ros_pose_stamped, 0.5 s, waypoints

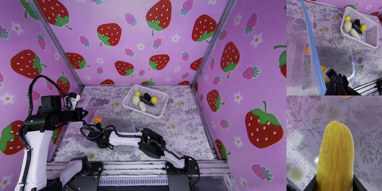R 172 215 67, 33 35 -88, 55 -83 -13, 46. L 239 265 318, 59 -36 -72, -14 -93 34, 3. Camera -110 -59 900, 63 -1 -78, -1 -100 0
right_pose: {position: {x: 0.1725, y: 0.2150, z: 0.0669}, orientation: {x: -0.932, y: -0.265, z: -0.213, w: 0.129}}
right_gripper: {position: 0.0458}
left_pose: {position: {x: 0.2388, y: 0.2647, z: 0.3182}, orientation: {x: 0.928, y: -0.009, z: 0.320, w: 0.188}}
left_gripper: {position: 0.0030}

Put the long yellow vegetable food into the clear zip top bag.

right_pose: {position: {x: 0.1672, y: 0.2410, z: 0.0310}, orientation: {x: -0.928, y: -0.274, z: -0.202, w: 0.153}}
right_gripper: {position: 0.0011}
left_pose: {position: {x: 0.2387, y: 0.2646, z: 0.3182}, orientation: {x: 0.928, y: -0.009, z: 0.321, w: 0.188}}
left_gripper: {position: 0.0000}
